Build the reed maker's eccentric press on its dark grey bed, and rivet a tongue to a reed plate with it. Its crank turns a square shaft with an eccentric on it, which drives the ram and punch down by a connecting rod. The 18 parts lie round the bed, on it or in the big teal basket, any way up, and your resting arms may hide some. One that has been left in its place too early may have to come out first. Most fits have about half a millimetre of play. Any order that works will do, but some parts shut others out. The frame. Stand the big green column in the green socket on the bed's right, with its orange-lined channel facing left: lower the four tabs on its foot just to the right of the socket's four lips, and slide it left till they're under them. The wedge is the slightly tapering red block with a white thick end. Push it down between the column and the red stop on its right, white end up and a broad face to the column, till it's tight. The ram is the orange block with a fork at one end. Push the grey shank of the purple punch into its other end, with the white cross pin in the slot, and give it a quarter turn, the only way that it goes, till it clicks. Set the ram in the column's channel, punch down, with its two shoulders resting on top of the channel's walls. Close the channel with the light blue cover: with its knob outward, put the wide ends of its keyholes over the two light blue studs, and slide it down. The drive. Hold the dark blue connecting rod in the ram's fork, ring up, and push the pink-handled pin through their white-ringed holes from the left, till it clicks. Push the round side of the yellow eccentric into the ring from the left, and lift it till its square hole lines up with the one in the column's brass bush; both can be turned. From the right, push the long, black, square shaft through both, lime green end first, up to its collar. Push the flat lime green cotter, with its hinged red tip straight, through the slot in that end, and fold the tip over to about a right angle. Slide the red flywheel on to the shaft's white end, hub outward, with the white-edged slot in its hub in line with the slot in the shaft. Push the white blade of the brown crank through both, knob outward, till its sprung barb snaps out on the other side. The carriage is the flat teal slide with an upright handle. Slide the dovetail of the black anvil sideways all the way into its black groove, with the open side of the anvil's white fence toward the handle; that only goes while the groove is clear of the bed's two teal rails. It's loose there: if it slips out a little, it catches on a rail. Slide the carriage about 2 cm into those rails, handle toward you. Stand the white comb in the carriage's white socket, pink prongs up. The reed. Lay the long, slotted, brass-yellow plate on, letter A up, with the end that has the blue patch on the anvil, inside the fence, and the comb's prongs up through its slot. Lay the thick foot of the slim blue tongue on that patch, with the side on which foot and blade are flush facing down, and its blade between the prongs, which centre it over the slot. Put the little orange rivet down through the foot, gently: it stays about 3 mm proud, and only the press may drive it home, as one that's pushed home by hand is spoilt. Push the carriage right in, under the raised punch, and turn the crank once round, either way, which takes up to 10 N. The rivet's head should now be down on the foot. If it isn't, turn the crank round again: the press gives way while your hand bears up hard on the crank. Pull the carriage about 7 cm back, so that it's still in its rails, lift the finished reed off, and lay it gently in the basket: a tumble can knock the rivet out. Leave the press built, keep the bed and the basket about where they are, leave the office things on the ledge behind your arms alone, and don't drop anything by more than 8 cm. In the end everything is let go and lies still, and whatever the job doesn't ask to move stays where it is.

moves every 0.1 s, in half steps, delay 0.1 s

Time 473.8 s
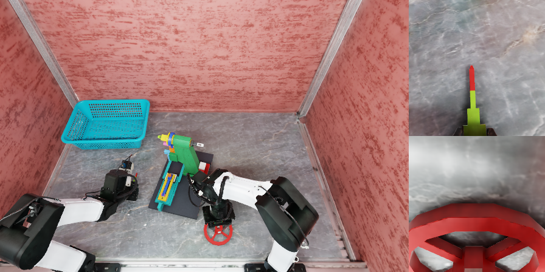C551 R514714318505597474598500519028 L429716364508570571599501489016

R500500500500500500495 L498504497498500501492
R500500500500500500495 L499504496498500501495
R500500500500500500495 L499504496498500501495
R500500500500500500505 L498504497498500501505
L498504497
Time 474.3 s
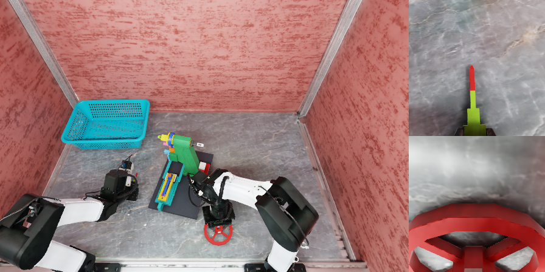C551 R514714318505597474598500519028 L429716364508570571599501489016

L498504497
L498504497
L498504497
L499504496
L498504497
L498504497
L498504497
L498504497
L498504497
L498502497
L498502497
R502476503 L499490491
R503454505 L501478483494500502500
R500428519509492503500 L503448479491498497500
R496408534519482511500 L508418483491496489500
R498414544531474518500 L517392501488490479500
